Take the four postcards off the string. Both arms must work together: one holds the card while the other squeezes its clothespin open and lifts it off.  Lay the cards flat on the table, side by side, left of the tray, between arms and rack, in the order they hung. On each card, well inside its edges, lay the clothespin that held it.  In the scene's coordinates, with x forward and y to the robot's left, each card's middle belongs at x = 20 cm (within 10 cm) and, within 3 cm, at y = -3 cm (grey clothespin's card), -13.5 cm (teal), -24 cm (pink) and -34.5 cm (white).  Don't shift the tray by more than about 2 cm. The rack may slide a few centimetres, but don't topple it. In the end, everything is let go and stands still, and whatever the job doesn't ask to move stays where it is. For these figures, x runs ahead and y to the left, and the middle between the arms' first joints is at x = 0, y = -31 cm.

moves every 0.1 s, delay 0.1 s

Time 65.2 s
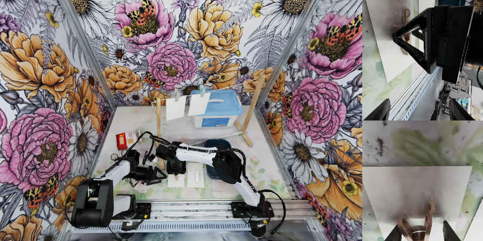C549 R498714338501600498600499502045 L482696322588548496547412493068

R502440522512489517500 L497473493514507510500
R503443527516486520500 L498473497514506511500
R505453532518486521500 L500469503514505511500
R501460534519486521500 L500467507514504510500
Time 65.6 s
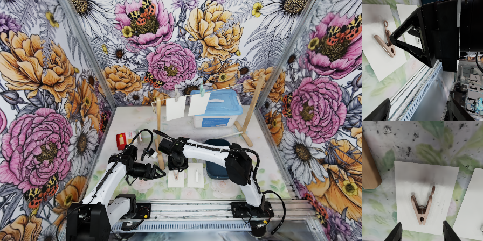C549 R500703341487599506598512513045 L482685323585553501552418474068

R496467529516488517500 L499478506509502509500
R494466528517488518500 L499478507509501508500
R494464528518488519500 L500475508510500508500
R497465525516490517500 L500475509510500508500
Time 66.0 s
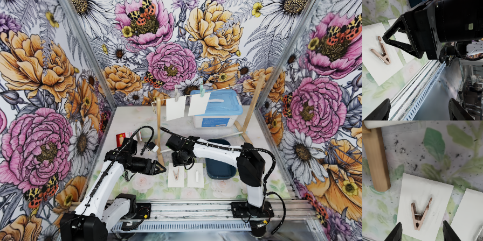C549 R501701346474596514594522525045 L483675326582557504554424464068

R496460527517489519500 L501470511513500507500
R493458528518488521500 L501469512512499508500
R495462523516489519500 L501474511511499507500
R494459524517488521500 L502471512512498507500
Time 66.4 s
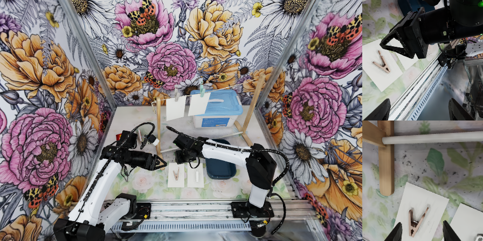C549 R503698351462590522589529535045 L484663329580559511556433452068

R493456525518487523500 L502471514513498508500
R493458522517488520500 L501476512511498507500
R493454523519487521500 L502472515513497507500
R492452524521486523500 L502471515514496508500
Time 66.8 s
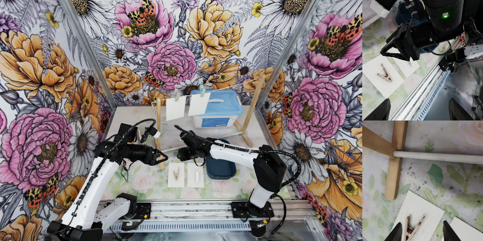C549 R503694356449582526581536546045 L486654332578560517558441444068

R494456519518488520500 L502477513512497507500
R495453521519488521500 L502473515515496507500
R494449521522486523500 L502471517516496507500
R498448521524485525500 L505463519519496507500
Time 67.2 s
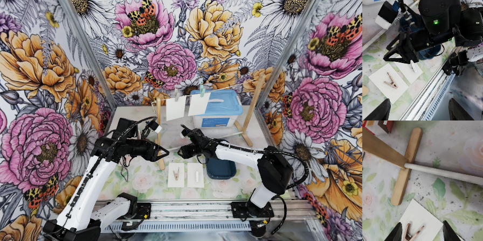C549 R504692360436571529571542556045 L488645335575562524560452437068

R500445521526484527500 L505458521521496507500
R498441519528483527500 L505458520522495507500
R498438517530483528500 L506457521522495506500
R496441512526486523500 L503471517516495505500
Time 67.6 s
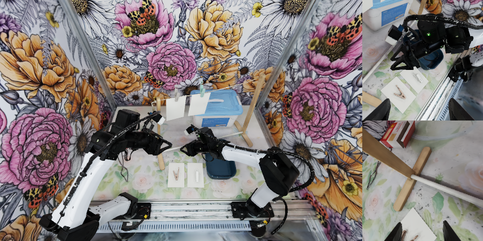C549 R507688365421554530557545569045 L491631338573559535561468428068

R498440510526486522500 L503470518517494505500
R501439510527486523500 L504467519518495505500
R503446508524489519500 L504470516516496504500
R506447508525488519500 L504466517518495503500
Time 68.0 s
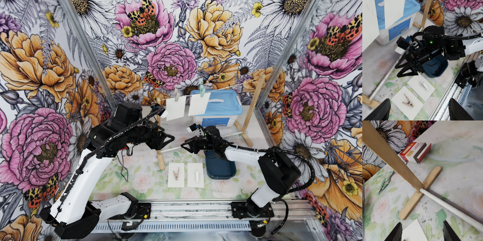C549 R508681368412537529544543579045 L493622342571556543562479425068

R506446506527487520500 L505465517520495504500
R511444507529486522500 L507458520523495505500
R513446507530485522500 L506455524524494505500
R514445505530484522500 L503459528524493506500
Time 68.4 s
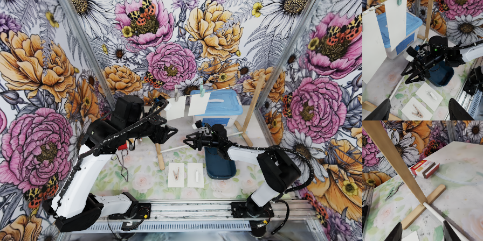C549 R510673371405517525530535589045 L497611345569551551562494422068

R515442502531484522500 L501464531524492506500
R516437499532484521500 L498470538523492508500
R516436497531485519500 L497472541523492508500
R513441496527488515500 L497475536519493505500
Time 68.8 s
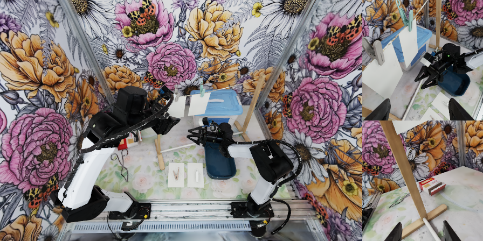C549 R514665373401496514513521597045 L498604353564547561564512424068

R508443497524491512500 L495479532516493503500
R505449498519494509500 L494480527513494501500
R503454501516496507500 L494479525512495500500
R504461503513497505500 L496480523511495499500
